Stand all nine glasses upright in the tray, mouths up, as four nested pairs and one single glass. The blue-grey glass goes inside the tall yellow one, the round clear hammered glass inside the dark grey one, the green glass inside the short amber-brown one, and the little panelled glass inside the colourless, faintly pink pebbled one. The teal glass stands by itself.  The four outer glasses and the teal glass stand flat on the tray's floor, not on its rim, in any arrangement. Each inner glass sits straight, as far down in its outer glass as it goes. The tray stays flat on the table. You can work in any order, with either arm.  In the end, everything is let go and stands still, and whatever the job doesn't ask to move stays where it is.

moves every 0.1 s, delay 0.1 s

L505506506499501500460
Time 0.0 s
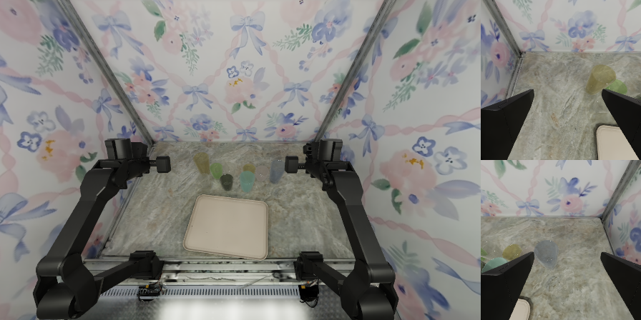C551 R571627349502561579600499499086 L419630353503564577600499498087

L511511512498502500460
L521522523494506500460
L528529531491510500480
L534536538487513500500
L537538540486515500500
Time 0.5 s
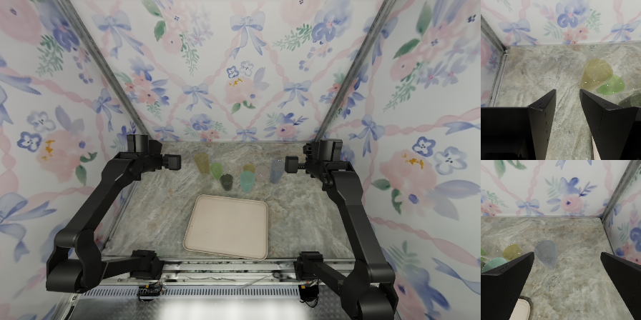C551 R571627349502561579600499499086 L428640362510572569599498488029

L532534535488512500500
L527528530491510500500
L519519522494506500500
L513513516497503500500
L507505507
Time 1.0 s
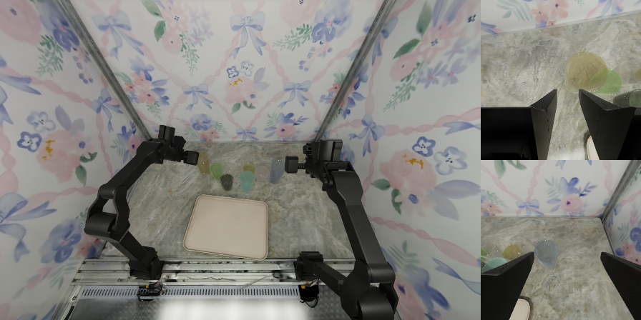C551 R571627349502561579600499499086 L441655377521582553596494472028

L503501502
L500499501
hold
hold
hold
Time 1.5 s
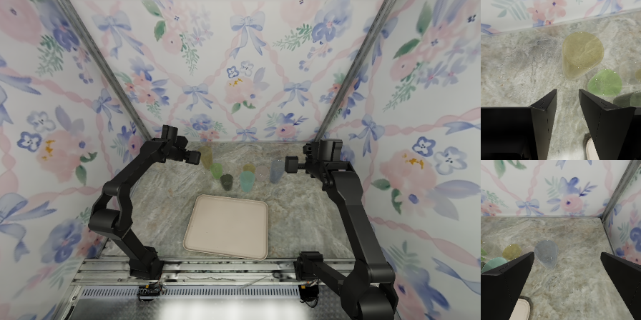C551 R571627349502562579600499499086 L443656378521583552596494471028

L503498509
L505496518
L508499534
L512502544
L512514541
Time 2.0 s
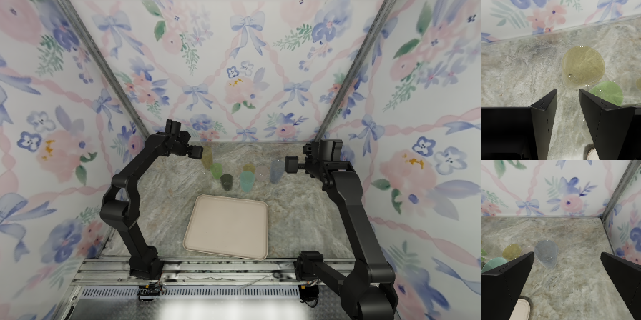C551 R571627349502562579600499499086 L445656388521582553595494471028

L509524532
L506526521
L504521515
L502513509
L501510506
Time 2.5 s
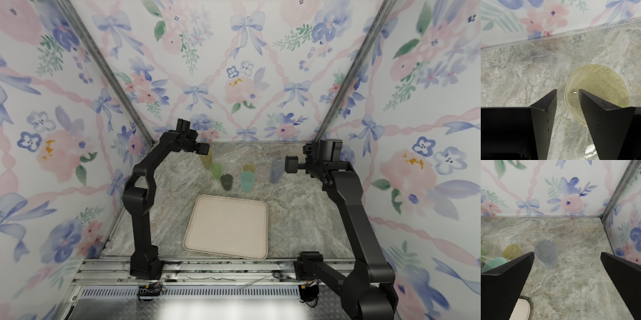C551 R571627349502562579600499499086 L449666400521583552595494471028

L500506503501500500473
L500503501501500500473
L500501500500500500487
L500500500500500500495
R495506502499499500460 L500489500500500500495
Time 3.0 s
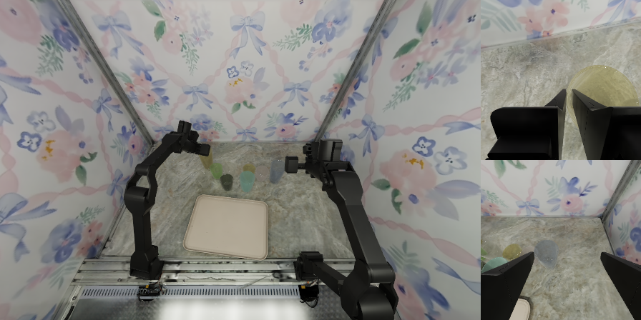C551 R571627349502562579600499499086 L449669401521582553595494471006

R490513505497499499460 L500480499500500500495
R480525509493498499460 L497463491
R474534512490497498478 L493451483500502500495
R468542514486495497500 L489454464500505500495
R466545515483494496500 L485461450500507500495
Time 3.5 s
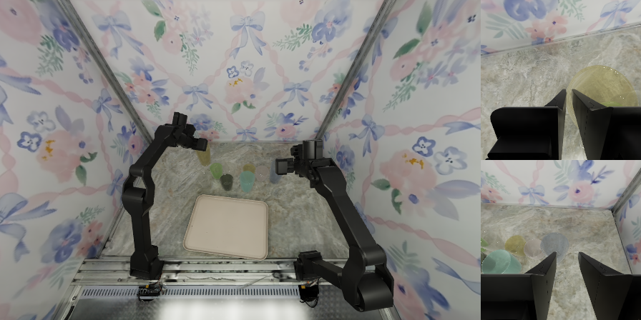C551 R562638353499570571600497504028 L447654396522583552595494470006

R470540514486495497500 L487478440500510500495
R476532511490496498500 L489488435500512500495
R483522508494498499500 L495499432499515500495
R488515506496499499500 L500503432500517500495
R494507503 L507508432500518500495
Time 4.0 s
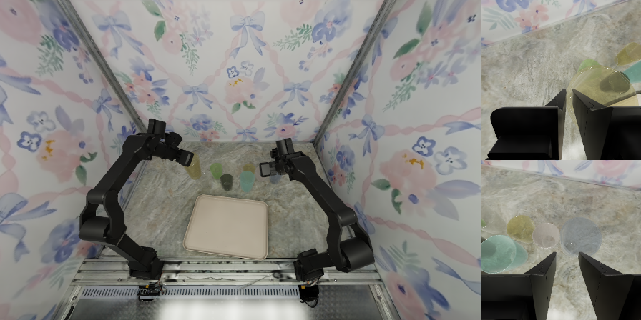C551 R550655358498583556599495512028 L442645365532583546587493452006

R498502502 L513510434499519500495
L521511436499520500495
L527511437500521500495
L535511441500520500495
L540511445500519500495
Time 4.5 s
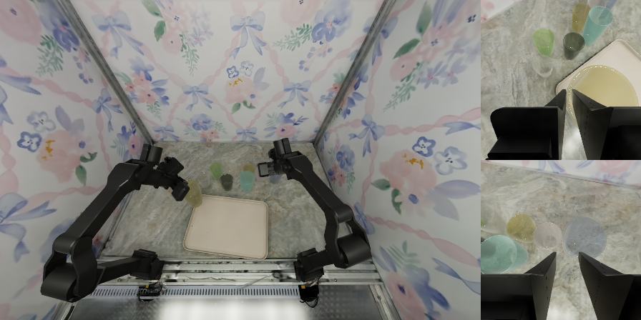C551 R549656359498583555599494512028 L451649332546583532566493425006

L546511449499517499495
L550511453499516499495
L553513458499513499495
L555513462500511499495
L549514470500508499495
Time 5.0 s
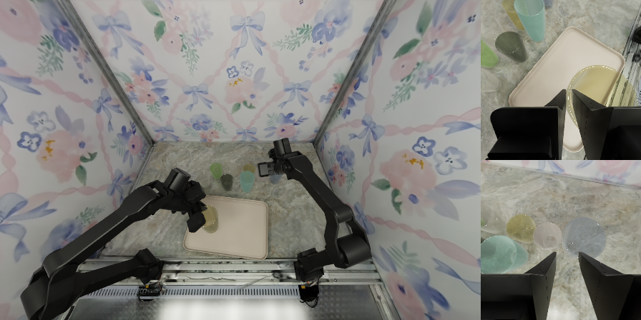C551 R549656359498583555599494512028 L475655308553583517542492410006

L541515477500506500495
L525516488
L514515494
L505510498
L502503499
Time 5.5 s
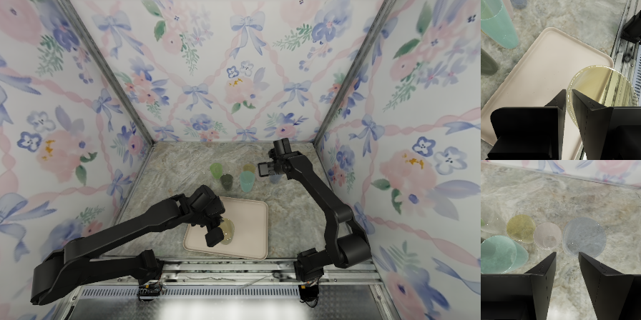C551 R549656359498583555599494512028 L489663299554583514536492407006

L500499500
hold
R500504506 L501504500
R499508511 L501509500
R497515519 L500511500500501500495
R497519523 L500509500
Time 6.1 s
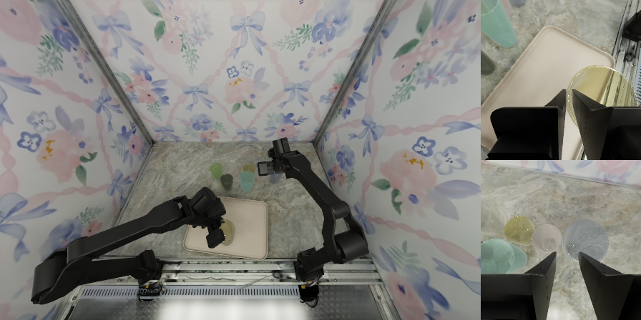C551 R549658362498583555599494512028 L489665299554583514536492407006

R497522521 L500506500
R498522517 L500503501
R498517510
R499512505
R499506501500499501472 L500500500500500500523
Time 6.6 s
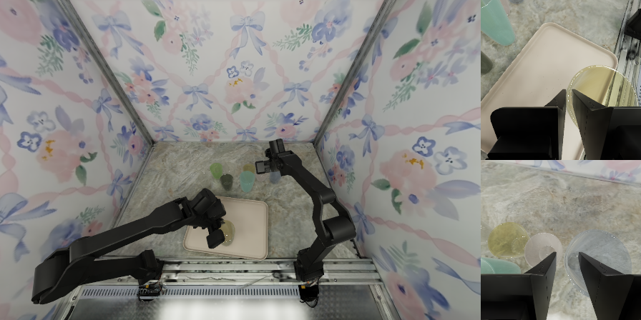C551 R548668370498583555599494512028 L489668299554583514536492407006

R500503500500500500472 L500500500500500500523
R500501500500500500487 L500501500500500500520
R500501500500500500495
R500492498500499500495 L500491500
R501483497500500500495 L500481500
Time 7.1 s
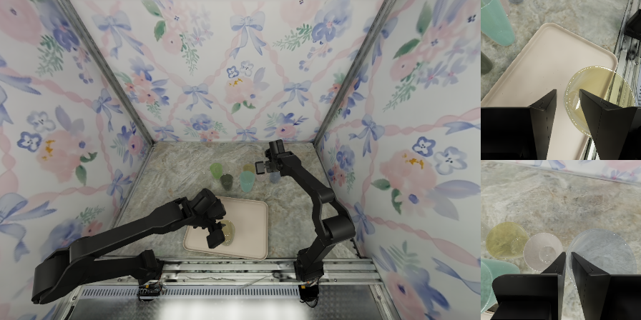C551 R548669371498583555599495512005 L489667299555583514535492407028

R502475479500497500495 L497479512500496500500
R504472462500495500495 L495482524500491500500
R503474448500491500495 L491494542500480500500
R501476442500489500495 L488503554501472500500
R497477438500487499495 L487511557500466500500
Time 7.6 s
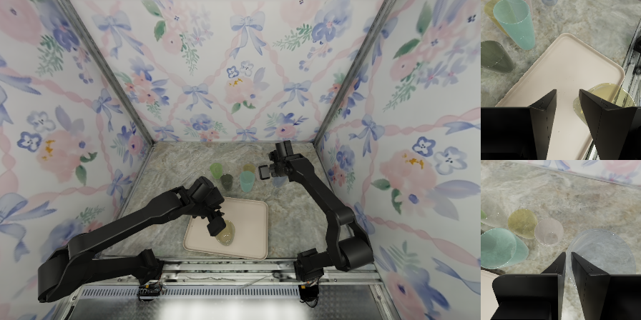C551 R549657355493583555598495520005 L487660311551583523552492415028

R494478438500485499495 L488512555501465499500
R489479439500482500495 L488514555500464499500
R484480439500480500495 L487515556500464500500
R477479440501479500495 L489514551500470500500
R472479443501479500495 L490513544501477500500
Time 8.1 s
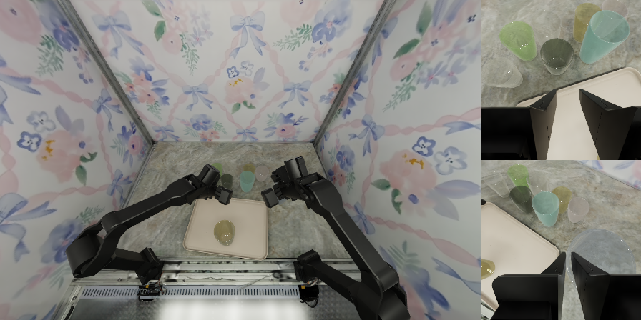C551 R543645324477583550587495548005 L481668339528583549591493460028

R467478447500478500495 L493508532501486500500
R463478450500478500495 L495506523500491500500
R457478456500479500495 L498503512500496500500
R453478459501480500495 L499501504
R448480464501482500495
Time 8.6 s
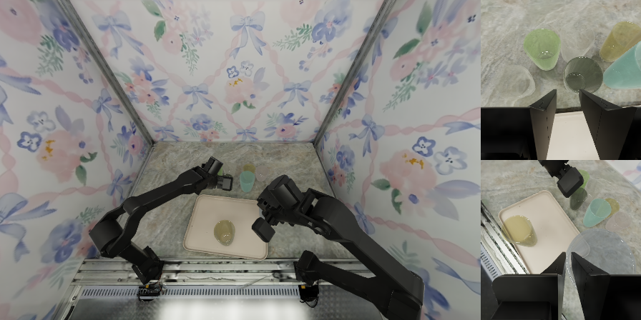C551 R523635299460583539563494578005 L479671352517583554597494478028

R446482468500483500495
R444485473500486500495
R442486476501487500495
R449492482501490500495
R457496487500493500495
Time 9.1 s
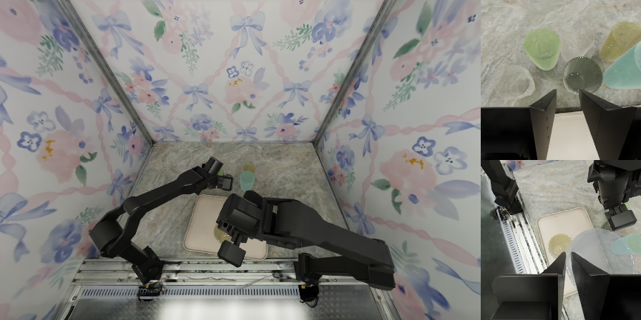C551 R496627285452584527540493591005 L479671352517583554597494478028

R473503493500497500495
R484508496
R494507499
R498502500
hold
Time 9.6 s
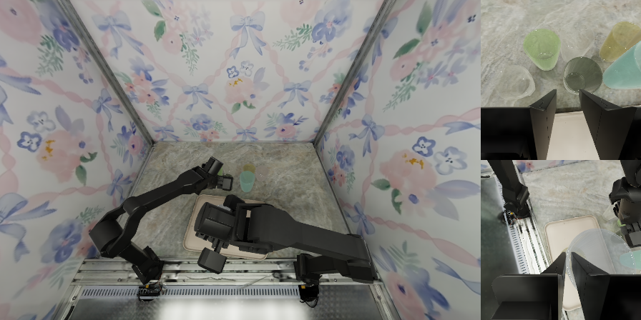C551 R485630283452584525536493593005 L479671352517583554597494478028

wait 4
R499504500 L501504506
R498508501 L503508512
R498519500 L504514519
R499526500 L506518523
R500533500 L505521521
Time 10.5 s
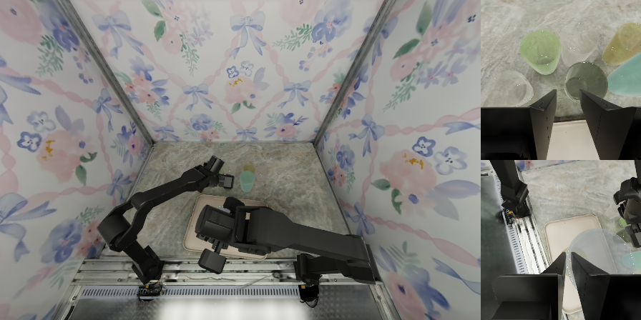C551 R485635283452584526536493593005 L480676357517583554597494478028

R500535500 L504522516
R499531500 L503517509
R499527500 L502510505
R500517500 L501505502500501499472
R500511500 L500502501500501499472
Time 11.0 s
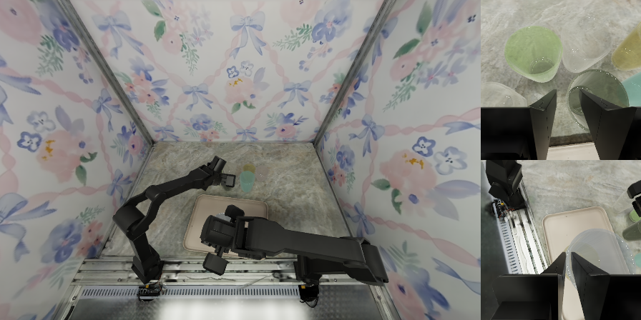C551 R485649283452584526536493593005 L481684363517582554597494478021

R500505501 L501500501500500499487
R500503500
R500501500500500501523
R500501500500500501523
R500491499500500500520 L499492500
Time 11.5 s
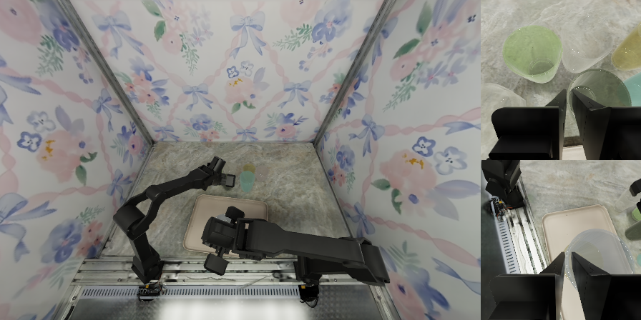C551 R485651283451583526537493593018 L481684363518582554597493478005

R500481499 L499484499
R507475511500501500500 L492478490500503500496
R513474522500503500500 L487477482500505500496
R523485539499508501500 L476483468500512500496
R529496549498512502500 L469488459499518500496
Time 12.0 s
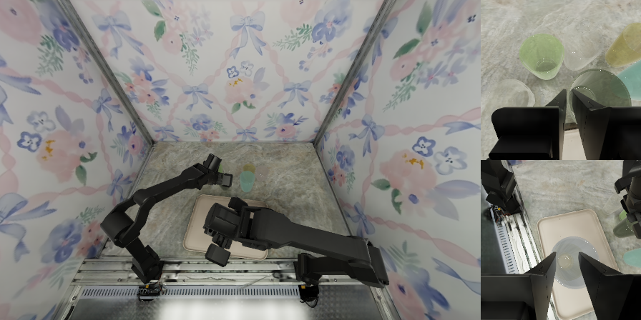C551 R488641289452583528540493591028 L477676358521582553596493473005

R533508556498516502500 L465496454499521500496
R533512556498516502500 L467498455499521499496
R534517556497517502500 L472506463499516499496
R533518557497518502500 L479510471499511500496
R533519556498519502500 L488514483499505500496
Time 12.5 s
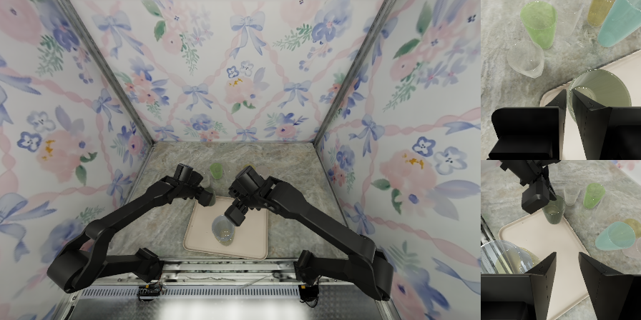C551 R505645317458582537564498577028 L462674337538583541583490444005

R533520556498518502500 L495514493
R532521555498516502500 L499509498
R532522555498515502500 L500502500
R527522547498512502500
R522521539499508501500
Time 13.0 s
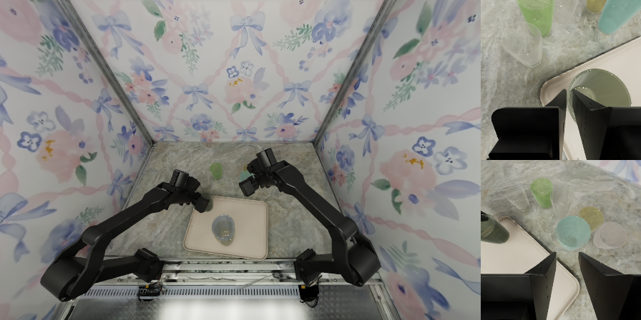C551 R522655344467583546584503554028 L459679334539583540581490442005

R514518525499504501500
R509516515
R503510505
R500505501
hold
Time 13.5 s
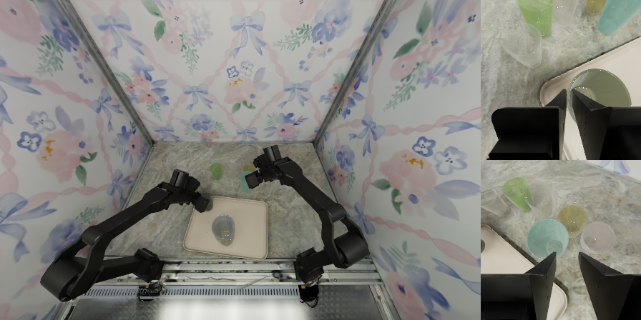C551 R528662353469583547587505550028 L459678334539583540581490442005

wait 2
R498505505 L500505500
R494508510 L500509499
R490514515 L500511500501500501496
R489518519 L500509501
R490522517 L499507500
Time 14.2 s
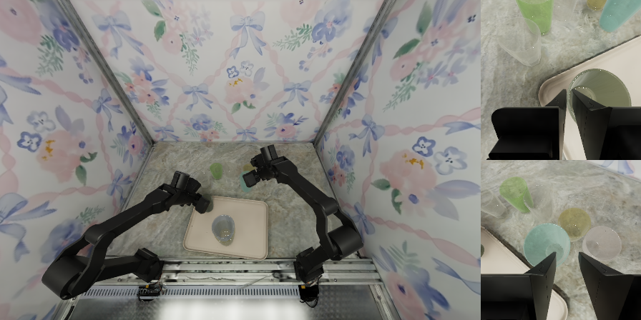C551 R525667358468583546586505550028 L460681334539583540581491442005

R492522514501501500500 L499504500
R495516509
R498512504 L500502500
R500506501500500499472 L500501499500500500524
R500503500499500500472 L500501499500500500524
